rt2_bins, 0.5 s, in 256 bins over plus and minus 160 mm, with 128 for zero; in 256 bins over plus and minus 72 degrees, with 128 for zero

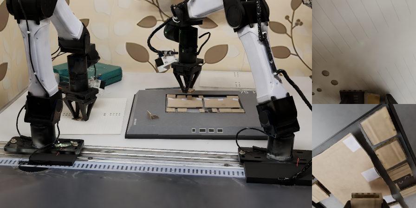R 324 -61 81, 0 -1 -100, 89 -46 0, 26. L 218 264 16, 0 0 -100, -41 -91 0, 36. Camera -973 -93 534, 93 10 -37, 10 -99 0

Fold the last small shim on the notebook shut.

0 152 80 124 128 124 156 189 128 128 128 128 128 128 161
